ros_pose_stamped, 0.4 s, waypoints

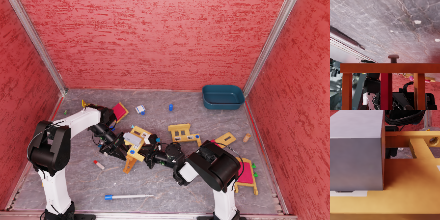R 273 49 106, 35 93 -9, 90 -37 -23, 8. L 251 101 100, -44 -65 -62, 90 -38 -24, 31. Camera -117 -55 872, 63 -1 -78, 1 -100 2
right_pose: {position: {x: 0.2735, y: 0.0493, z: 0.1055}, orientation: {x: -0.654, y: -0.346, z: -0.506, w: 0.444}}
right_gripper: {position: 0.0078}
left_pose: {position: {x: 0.2509, y: 0.1014, z: 0.1003}, orientation: {x: 0.720, y: 0.538, z: -0.413, w: 0.146}}
left_gripper: {position: 0.0307}

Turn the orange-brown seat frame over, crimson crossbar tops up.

right_gripper: {position: 0.0000}
left_pose: {position: {x: 0.2407, y: 0.0839, z: 0.0806}, orientation: {x: 0.717, y: 0.544, z: -0.408, w: 0.152}}
left_gripper: {position: 0.0297}
